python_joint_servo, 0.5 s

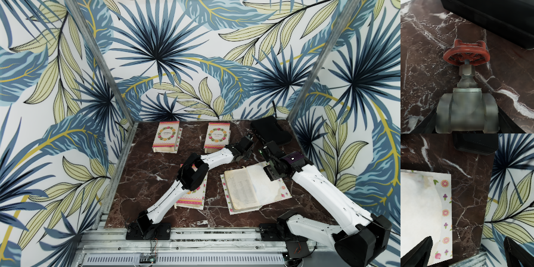R joints 26 62 58 -71 38 3, 227 -312 194, 43 -47 -77, 17 -79 58, 90. L joints -53 151 126 -20 -14 -11, 438 -201 26, 59 -40 -70, -58 -82 -2, 58. Camera -140 45 879, 64 3 -77, 1 -100 -3
right.servo_j([0.453, 1.081, 1.010, -1.242, 0.662, 0.049])
right.gripper.move(0.090)
left.servo_j([-0.922, 2.639, 2.206, -0.344, -0.246, -0.196])
left.gripper.move(0.058)

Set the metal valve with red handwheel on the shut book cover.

left.servo_j([-0.899, 2.432, 2.047, -0.287, -0.255, -0.218])
left.gripper.move(0.018)
